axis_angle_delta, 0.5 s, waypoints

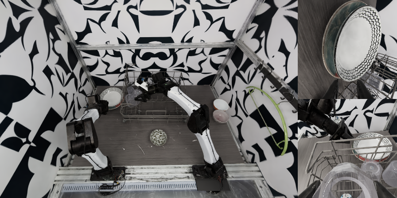R 427 133 246, 2 90 -43, 100 -6 -6, 72. L 445 375 108, 72 -9 -68, 68 -8 73, 25. Camera -129 63 888, 63 -1 -78, -2 -100 0

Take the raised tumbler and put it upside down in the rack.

right position: -1.7 2.7 -4.8; rotation: 0.15 -0.75 0.65 9.6; gripper: 3.2
left position: -0.5 0.8 -1.0; rotation: 0.34 0.81 0.48 3.1; gripper: 2.4
